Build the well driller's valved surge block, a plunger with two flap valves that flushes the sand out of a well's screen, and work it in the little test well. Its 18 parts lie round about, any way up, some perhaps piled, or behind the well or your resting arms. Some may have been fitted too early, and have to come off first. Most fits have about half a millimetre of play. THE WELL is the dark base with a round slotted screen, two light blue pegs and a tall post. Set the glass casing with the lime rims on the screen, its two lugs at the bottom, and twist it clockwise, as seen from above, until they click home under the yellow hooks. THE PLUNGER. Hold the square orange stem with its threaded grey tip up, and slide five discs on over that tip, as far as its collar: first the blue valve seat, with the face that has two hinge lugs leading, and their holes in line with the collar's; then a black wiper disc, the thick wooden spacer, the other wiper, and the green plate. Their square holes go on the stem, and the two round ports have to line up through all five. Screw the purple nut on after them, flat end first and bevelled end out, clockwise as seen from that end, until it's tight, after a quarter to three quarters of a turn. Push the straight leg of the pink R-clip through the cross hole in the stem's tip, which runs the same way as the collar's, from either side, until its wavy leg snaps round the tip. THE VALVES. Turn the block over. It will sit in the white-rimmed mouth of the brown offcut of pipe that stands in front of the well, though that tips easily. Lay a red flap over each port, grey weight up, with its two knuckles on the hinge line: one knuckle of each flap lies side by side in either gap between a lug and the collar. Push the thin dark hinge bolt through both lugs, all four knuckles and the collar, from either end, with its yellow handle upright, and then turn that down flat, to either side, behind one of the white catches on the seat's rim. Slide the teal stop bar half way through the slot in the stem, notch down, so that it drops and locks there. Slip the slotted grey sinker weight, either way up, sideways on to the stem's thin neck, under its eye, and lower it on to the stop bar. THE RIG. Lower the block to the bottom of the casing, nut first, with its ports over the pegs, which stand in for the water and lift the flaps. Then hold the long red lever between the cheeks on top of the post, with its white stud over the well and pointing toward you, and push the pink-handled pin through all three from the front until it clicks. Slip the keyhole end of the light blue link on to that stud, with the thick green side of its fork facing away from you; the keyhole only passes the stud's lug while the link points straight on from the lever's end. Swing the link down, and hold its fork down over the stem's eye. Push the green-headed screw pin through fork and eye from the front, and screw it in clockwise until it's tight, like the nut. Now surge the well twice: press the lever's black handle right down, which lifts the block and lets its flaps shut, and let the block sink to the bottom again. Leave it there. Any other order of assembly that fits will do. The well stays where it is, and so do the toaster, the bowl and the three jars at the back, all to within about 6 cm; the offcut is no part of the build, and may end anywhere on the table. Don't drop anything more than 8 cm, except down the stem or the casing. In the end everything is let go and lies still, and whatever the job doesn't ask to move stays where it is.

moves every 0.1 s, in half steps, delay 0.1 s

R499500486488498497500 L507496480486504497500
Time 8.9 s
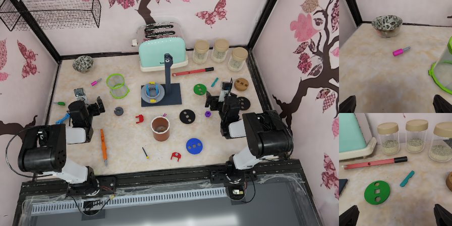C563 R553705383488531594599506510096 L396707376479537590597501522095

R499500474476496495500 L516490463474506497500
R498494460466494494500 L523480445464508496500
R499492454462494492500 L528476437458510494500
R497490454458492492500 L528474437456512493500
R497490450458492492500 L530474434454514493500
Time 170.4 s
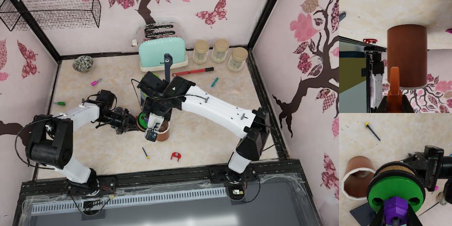C563 R479675334460592505409460513027 L467702334588545487514501599014

R498504500494510502490
R498508500490520503490
R498508500484532505490
R498504500480542507490 L502496500
R498498502478548507490 L504492500
R496496502476550507490 L506490500498502494490
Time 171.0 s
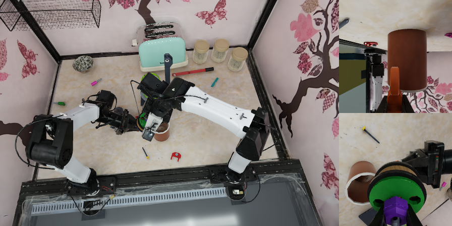C563 R479677334461592505412461529027 L466703334587547488514501599014

R498496500476550507490 L504490500498500494490
R498496500476552507490 L504490500
R498496500476552507490 L504490502
R496496500475552509490 L504490502
R496496500476552507490 L504490502
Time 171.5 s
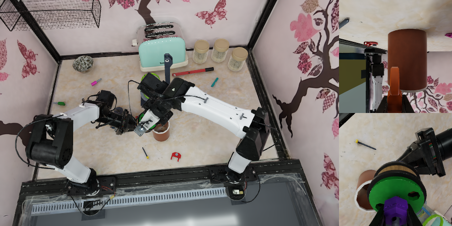C563 R479677333460592504428466561027 L466703334588547487514501599014

R496496500476552507490 L504490502
R496496500476552507490 L504490502
R496496500476552507490 L504490502
R496496500476552507490 L504490502
R496498498476552507490 L504490502
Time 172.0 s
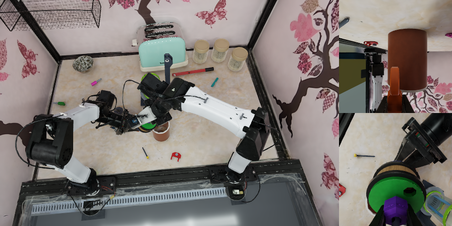C563 R478677333460591504449474582027 L467703334588546487514502599014

R496498498476552507490 L504490502
R496498498476552507490 L504492502
R496500498476552507490 L504492502
R496500498476552507490 L502494502
R496500496476552507490 L502494502
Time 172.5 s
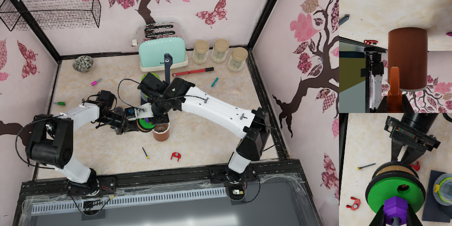C563 R478677332458591504478486597027 L467703334588546487513502599014

R496502496476552507490 L502494502
R496502496476552505490 L502494502
R496502496476550505490 L502496500
R496502496476550505490 L502496500
R496502496476550505490 L502496500
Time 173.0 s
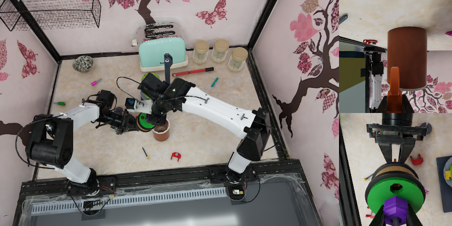C563 R477676332457590505510499599027 L467702334588545487513502599014

R496504496482536503490
R496502496490522501490
R496502496494510502490
R496504496
R496504496
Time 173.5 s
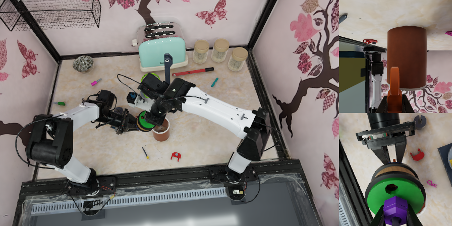C563 R477676332457590505528508596027 L467702334588545487513502599014

R496502496
R496502496
R496502496
R496504496
R496502496
R496502496
R496502496
R496502496
R496506498496508502490
R498508500490518503490
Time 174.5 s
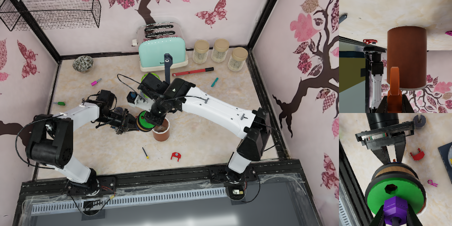C563 R477676332457590505530509595027 L467702334588545487513502599014

R498508500484530505490
R496506500480538505490
R496506500476544503490
R498508500474548503490
R496506500474550503490
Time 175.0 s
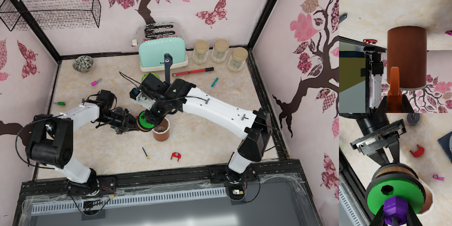C563 R477676332456589506547518586027 L467702334588545487513502599014

R496506500472550502490
R496506500472550502490
R496506500472550502490
R496506500472550502490
R496506500472550502490
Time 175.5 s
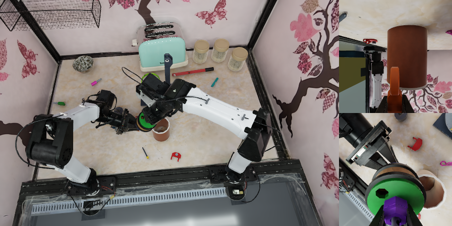C563 R476676332455589506570531565027 L467702334588545487513502599014

R498506500472550500490
R498506500472550500490
R496506502472550500490
R498506502472550500490
R498506500472550500490
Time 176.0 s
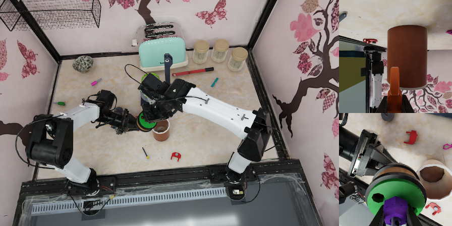C563 R476676332455589506584540536027 L467702334588545487514502599014

R498506502472550502490
R498506502472552502490
R498506502470552500490
R498506502470552500490
R498504502470552500490
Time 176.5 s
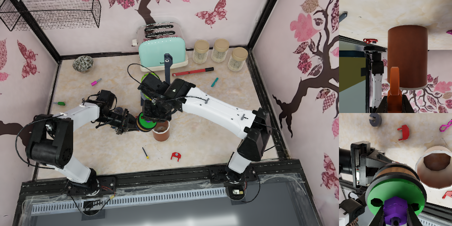C563 R475676333455589507589545502027 L467702334588545487514502599014

R498506502472552502490
R496504502472550502490
R498506502472550502490
R498504502470550502490
R498506502478538501490
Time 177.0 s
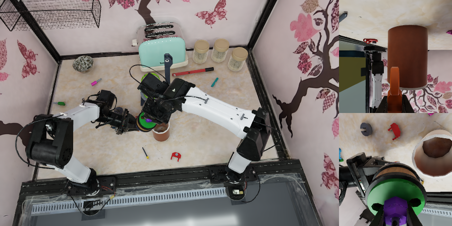C563 R475675333455589507584545469027 L467702334588545487514502599014

R498506502484524501490
R498506502490512499490
R498506502494506500490
R498506502
R498506502
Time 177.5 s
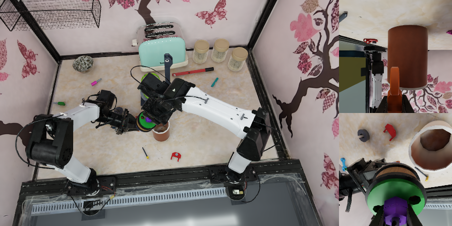C563 R475675333455589507578543455027 L467702334588545487514502599014

R498506502
R498506502
R498506502
R498506502
R498506502
R498506502
R498506502
R498506502492510498490
R498506502488520499490
R498506502484530499490
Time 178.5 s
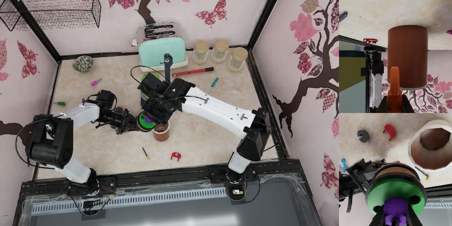C563 R475675333455589507577542452027 L467702334588545487514502599014

R498504502482534497490
R498504502480538497490
R498504500480538497490
R498504500486530497490
R498504502490518497490
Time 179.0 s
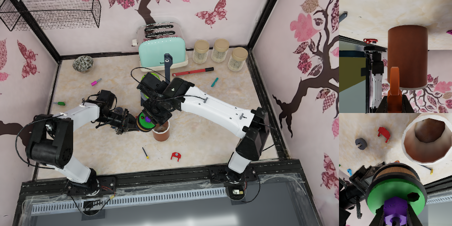C563 R475675334456590507565537433027 L467702334588545487514502599014

R500504502494510498490
R500504500496506498490
R500506500496506498490
R500506502496506496490
R500504502
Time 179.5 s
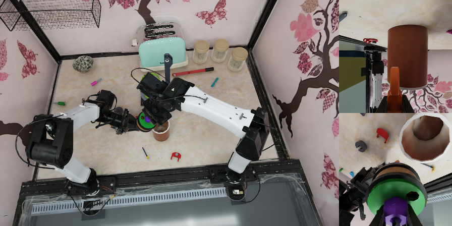C563 R475675334457590507562536431027 L467702334589545487514502599014

R500504502
R500506500
R500506500
R500506500
R500506502
R500506500
R500506500500500498519
R500506502500500498519
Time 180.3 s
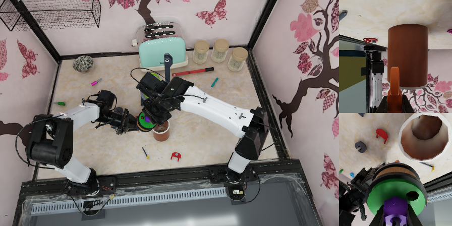C563 R475675334457590507562535429027 L467702334589544487514502599014

R500506500500500498517
L498508498
L498508498
L498508498
R500502502514470499500 L498508498
R500502502528444498500 L498508498
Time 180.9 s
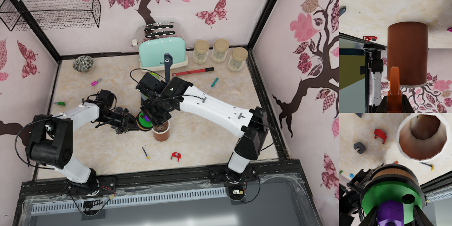C563 R475676334458590507562534430044 L467701334589543487513503599014

R500502502538422496500 L498506498
R500502502542408494500 L498506498
R500502500544402495500 L498506498
R500502498546398495500 L498506498
R500500496546396495500 L500504498
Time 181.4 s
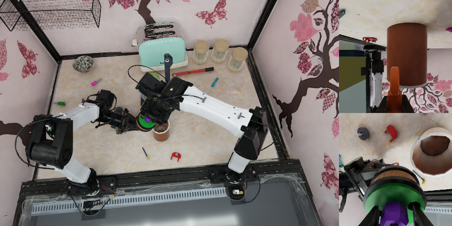C563 R475676334458590507585542470044 L467701334589544487514501599014

R500500496546396495500
R500500494532422496500
R500498494520450499500
R502498492508470500460
R503498490502482500460
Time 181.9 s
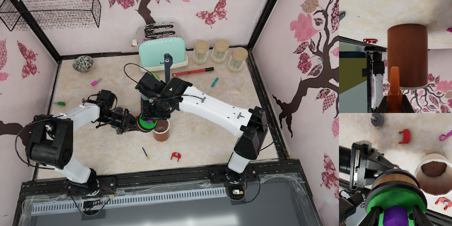C563 R474676334457590508589541521028 L467702334588545487515500599014

R507500488498488498473
R507500488498490498473
R507502488496494500473
R507502488496496500490
R507502488
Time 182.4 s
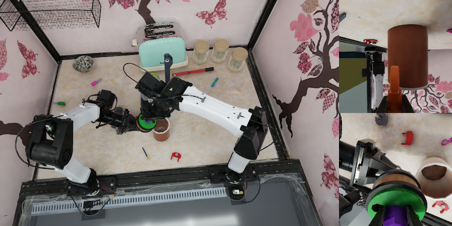C563 R474676334456590507588541526028 L467702333588545487515501599014

R505500490
R505500490
R504498492
R504500492
R504498492
R504498492
R504498492
R504498492
R502498494
R502498492
R502498492
R502498492
R502498494
R502498494
R502500494492512500490
R502500496488522499490
R504502498484532501490
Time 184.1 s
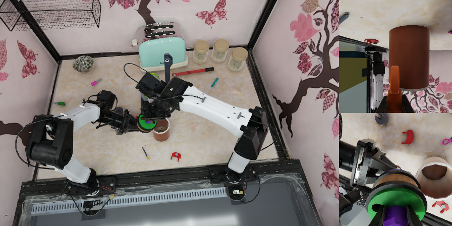C563 R474676334456590507588541525028 L467702333588545486514502599014

R504504498482538501490
R504504500482542501490
R502506500480544501490
R502504500484536499490
R502504500488528499490
